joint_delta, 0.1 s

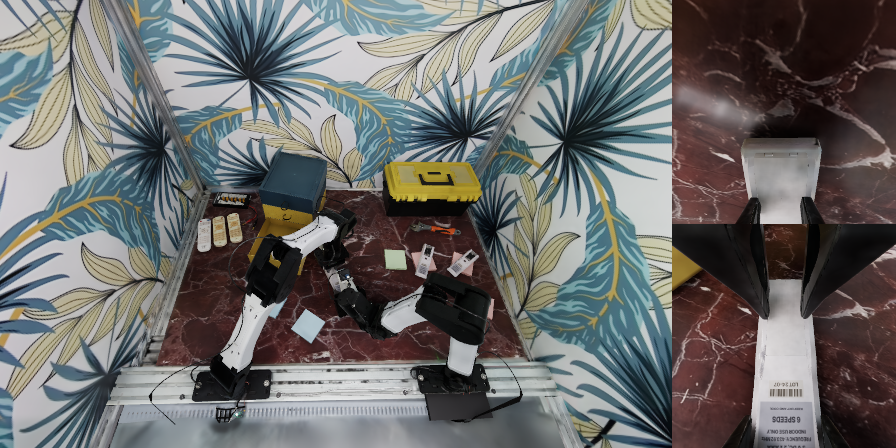R joints 60 108 36 32 29 23, 270 -1 13, 74 32 -59, 39 -92 0, 40. L joints -37 133 109 -67 3 -61, 346 31 32, -8 -2 -100, 40 -92 -1, 24. Camera -113 76 901, 60 -6 -80, -3 -100 5

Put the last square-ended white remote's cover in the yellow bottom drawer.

R500500500500500500460 L507467450578529507493
